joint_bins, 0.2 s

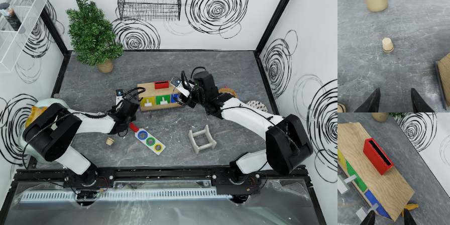R joints 32 77 46 -5 -1 -33, 338 -86 165, 68 44 -58, 72 -53 44, 41. L joints -39 88 30 6 -37 -34, 321 192 49, 74 20 -64, 22 -97 -4, 43. Camera -199 -8 881, 51 -2 -86, -2 -100 1

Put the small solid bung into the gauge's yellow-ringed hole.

128 128 128 128 128 128 109 165 135 118 174 153 160 114
